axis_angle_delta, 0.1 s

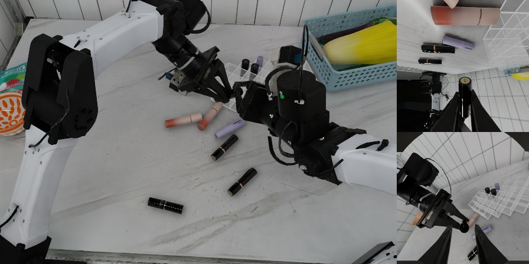R 345 -86 173, 82 45 -35, 23 -82 -53, 43. L 371 -45 127, -25 -71 -66, 91 -41 9, 19. Camera -149 -21 728, 57 4 -82, 6 -100 -1

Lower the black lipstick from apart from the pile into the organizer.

right position: 0.0 0.0 0.0; gripper: 4.3
left position: -0.2 0.1 0.0; rotation: 0.94 0.26 0.20 0.2; gripper: 0.6
